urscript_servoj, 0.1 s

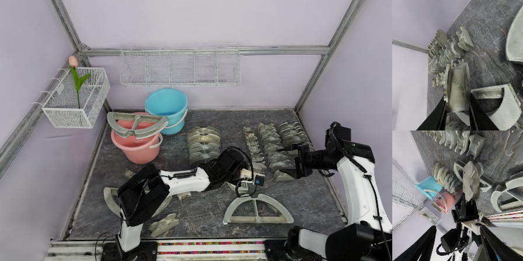R joints -18 70 69 -74 -47 57, 253 -259 235, 40 65 -65, -79 -11 -60, 71. L joints -60 109 71 6 1 60, 276 -160 123, 40 -73 -55, -69 15 -71, 32. Camera -122 62 864, 64 -1 -77, -1 -100 0
servoj([-0.3226, 1.2297, 1.2028, -1.2867, -0.8261, 0.9983]) # right
rq_move(57) # right
servoj([-1.0392, 1.9056, 1.2332, 0.1026, 0.0249, 1.0544]) # left
rq_move(165) # left

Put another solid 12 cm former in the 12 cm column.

servoj([-0.3253, 1.1258, 1.0816, -1.0994, -0.8538, 1.1345]) # right
rq_move(64) # right
servoj([-1.0465, 1.8978, 1.3207, 0.0653, -0.0168, 0.8944]) # left
rq_move(255) # left
